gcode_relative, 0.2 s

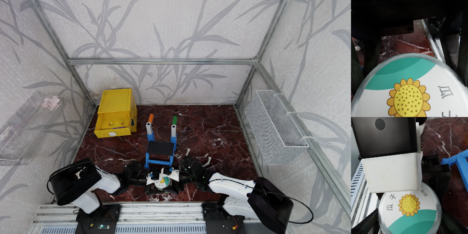R 124 -20 97, 1 86 -52, 99 -6 -8, 80. L 126 -5 58, -2 -92 -40, -100 4 -3, 78. Camera -119 -61 903, 63 -1 -77, -1 -100 1

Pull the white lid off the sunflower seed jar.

T1 G91 G1 X-1.2 Y-2.3 Z-4.0 A-1.0 B0.4 C0.2 S73.3
T2 G91 G1 X1.2 Y-2.3 Z5.2 A-0.9 B-0.5 C-0.2 S72.3
